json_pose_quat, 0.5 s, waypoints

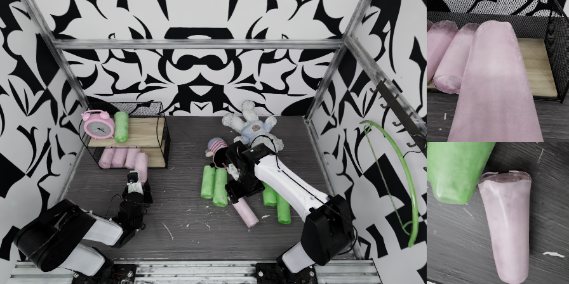R 230 -161 132, 0 4 -100, 43 -90 -4, 70. L 318 227 77, 96 11 -26, 11 -99 -1, 40. Camera -127 -44 899, 62 -2 -79, -1 -100 2
{"right": {"position": [0.230, -0.161, 0.132], "rotation": [0.022, -0.975, -0.219, -0.003], "gripper": 0.070}, "left": {"position": [0.318, 0.227, 0.077], "rotation": [0.038, -0.793, -0.040, -0.606], "gripper": 0.040}}

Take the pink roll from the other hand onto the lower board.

{"right": {"position": [0.226, -0.171, 0.121], "rotation": [0.002, -0.968, -0.249, 0.007]}, "left": {"position": [0.330, 0.231, 0.076], "rotation": [0.011, -0.790, -0.008, -0.613], "gripper": 0.000}}
